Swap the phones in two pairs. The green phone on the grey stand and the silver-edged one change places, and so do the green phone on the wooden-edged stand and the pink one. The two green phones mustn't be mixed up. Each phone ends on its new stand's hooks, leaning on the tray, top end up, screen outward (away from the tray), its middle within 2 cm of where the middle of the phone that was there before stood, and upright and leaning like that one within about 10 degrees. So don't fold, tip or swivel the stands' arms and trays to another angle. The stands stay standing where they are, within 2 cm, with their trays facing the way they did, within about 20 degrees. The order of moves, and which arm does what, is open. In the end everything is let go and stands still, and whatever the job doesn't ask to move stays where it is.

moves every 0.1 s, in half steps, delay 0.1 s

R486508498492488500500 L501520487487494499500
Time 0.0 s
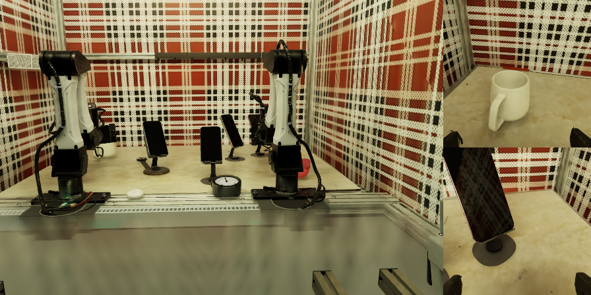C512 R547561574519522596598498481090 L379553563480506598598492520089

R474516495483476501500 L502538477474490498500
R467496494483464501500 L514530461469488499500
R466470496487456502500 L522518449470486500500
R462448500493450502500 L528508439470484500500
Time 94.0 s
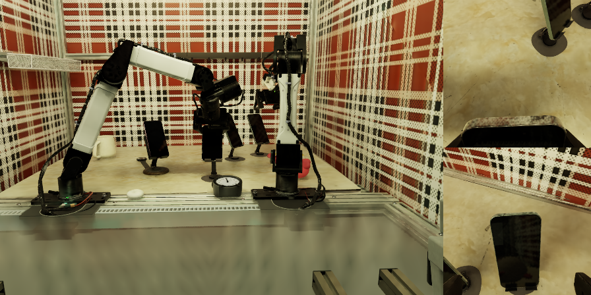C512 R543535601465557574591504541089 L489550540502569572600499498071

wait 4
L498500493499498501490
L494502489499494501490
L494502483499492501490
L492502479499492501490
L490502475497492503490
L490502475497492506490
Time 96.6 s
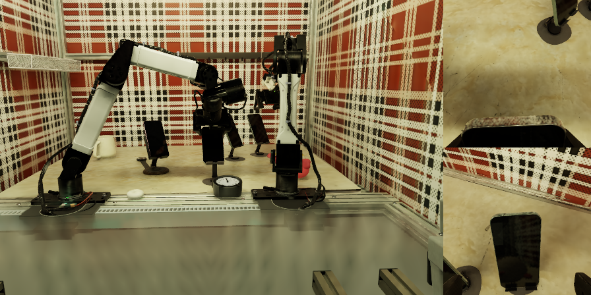C512 R543535601465557574591504541089 L489550531497570571600499506071

hold
hold
hold
hold
L499498501503500500520
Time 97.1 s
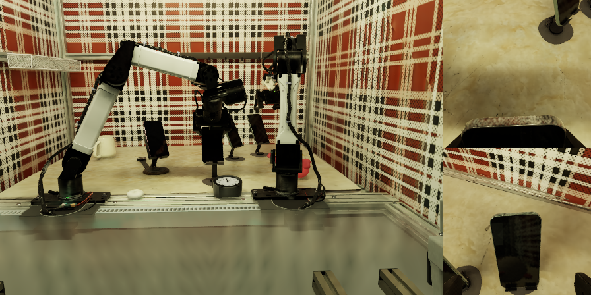C512 R543535601465557574591504541089 L489550531496570571600500506071

L500498500503500500520
L500498500501500499515
hold
L501496493
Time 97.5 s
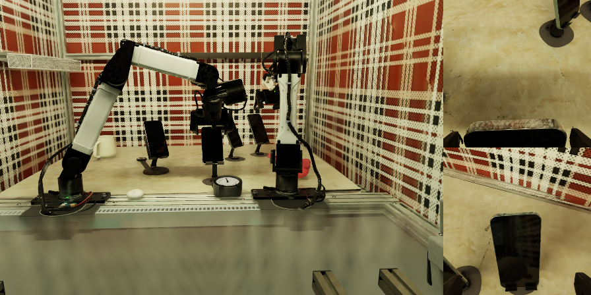C512 R543535601465557574591504541089 L488549532496569572600500506089

L502490483
L502482477
L500476473
L503466464
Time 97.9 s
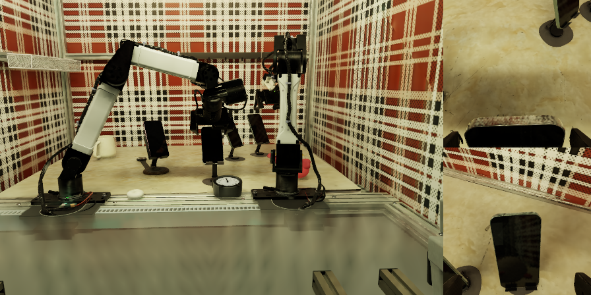C512 R543535601465557574591504541089 L489548530496569572600500506089

L500460459
L495446444
L490440434497498506500
L489448438497498506500
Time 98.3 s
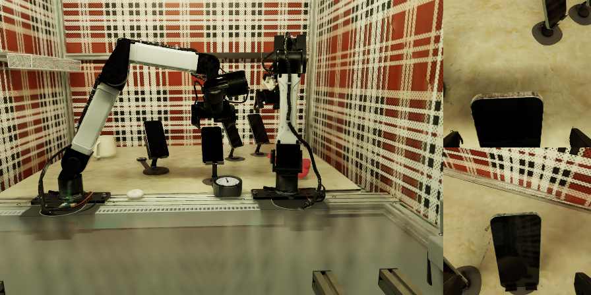C512 R543535601465557574591504541089 L491538521500569573600495505089

L488462451498498509500
L482492473498498511500
L482508487498498511500
L485512492498498511500
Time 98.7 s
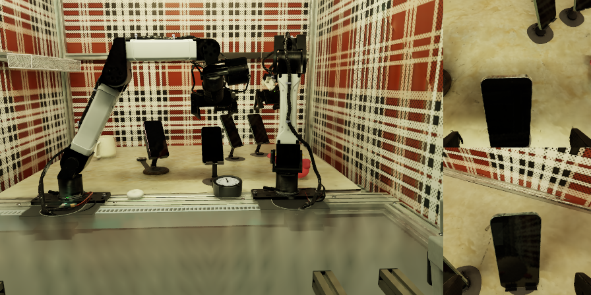C512 R543535601465557574591504541089 L491533517500569573600495505089

L490512493498498509500
L491512495498498509500
L496510496499500507500
L498508496
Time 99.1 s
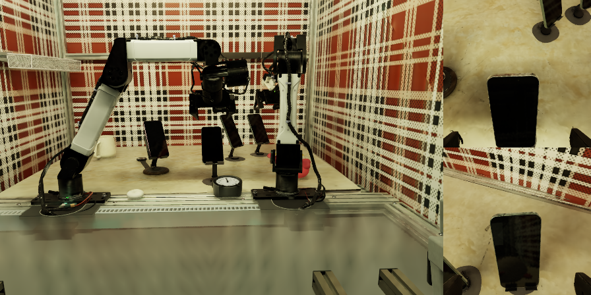C512 R543535601465557574591504541089 L490534517496569572600499506089

L500502497
L500500497
hold
hold
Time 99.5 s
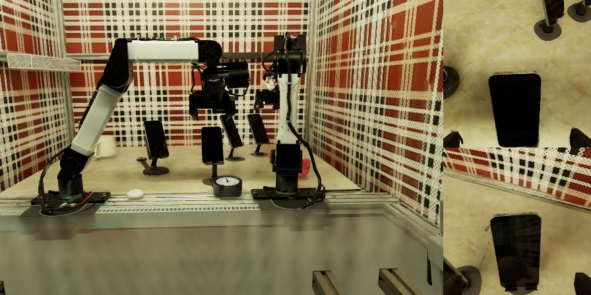C512 R543535601465557574591504541089 L489535516496569572600500506089

hold
hold
hold
hold
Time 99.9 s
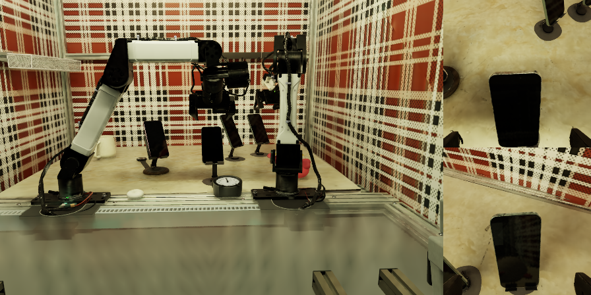C512 R543535601465557574591504541089 L489535516496569572600500506089

hold
hold
hold
hold
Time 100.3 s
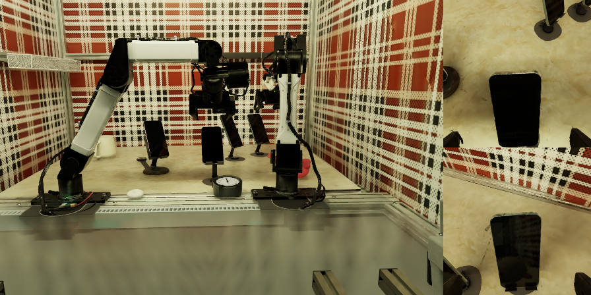C512 R543535601465557574591504541089 L489535516496569572600500506089

hold
hold
hold
hold
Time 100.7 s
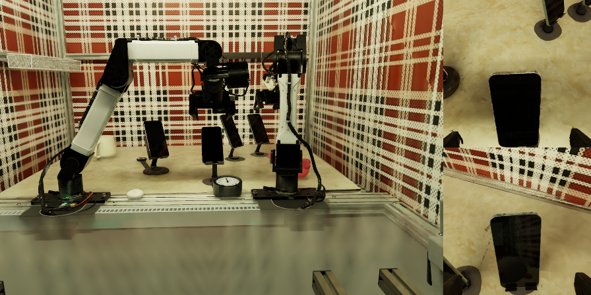C512 R543535601465557574591504541089 L489535516496569572600500506089

done
